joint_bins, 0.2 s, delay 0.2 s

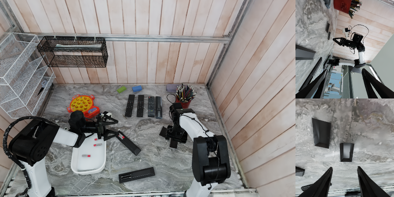R joints 9 101 70 -58 0 20, 310 -259 60, 1 1 -100, -19 -98 -1, 59. L joints -16 114 43 69 74 -104, 325 45 144, 0 -100 -1, 28 0 96, 81. Camera -86 -97 879, 64 -1 -77, 2 -100 3

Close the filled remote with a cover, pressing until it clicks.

128 128 127 129 128 128 162 128 128 128 128 128 128 223
